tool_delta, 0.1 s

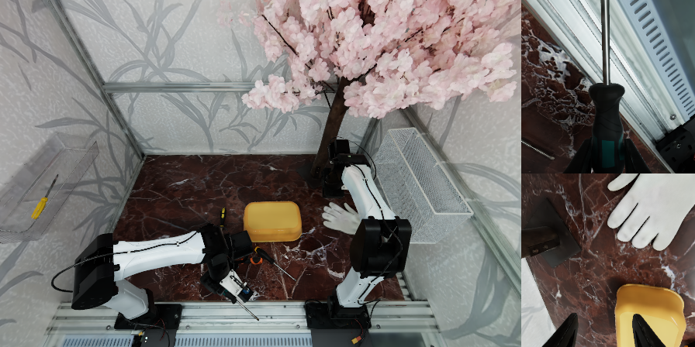R 247 710 513, -1 95 32, -6 32 -95, 49. L -123 794 191, 1 97 -25, -59 -20 -78, 30. Camera 888, 0 77 64, 100 0 0

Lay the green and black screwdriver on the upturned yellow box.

R500500500500500500501 L492490473502496472470
